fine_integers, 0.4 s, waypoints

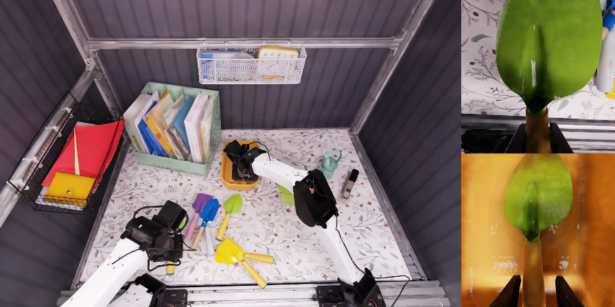R 456 -1 33, 40 -3 -91, -6 -100 1, 35. L 126 253 104, 14 1 -99, 5 -100 0, 22. Camera -111 66 883, 63 -1 -78, -2 -100 -1
45618,-53,3311,30558,-893,6441,3471,12581,25273,10399,-31305,-816,-2244,2192

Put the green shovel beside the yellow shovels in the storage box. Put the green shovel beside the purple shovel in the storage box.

44794,-1424,12854,30480,1751,7104,3478,22393,19285,13273,-31230,123,-3571,0
